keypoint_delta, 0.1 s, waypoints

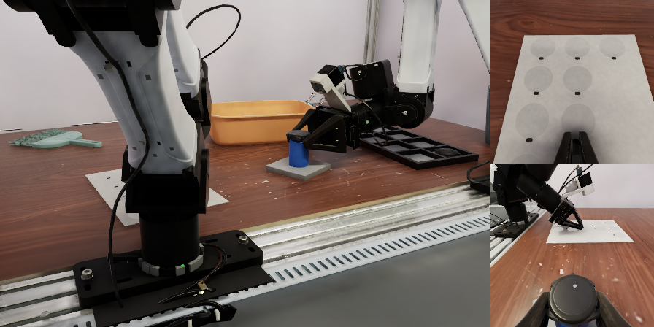R 99 210 765, -86 16 -49, -49 1 87, 40. L -142 250 650, -39 67 63, 85 0 53, 7. Camera 266, 0 32 95, 100 0 0

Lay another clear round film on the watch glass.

R500500500498500504503500495 L499487505495498498503499503
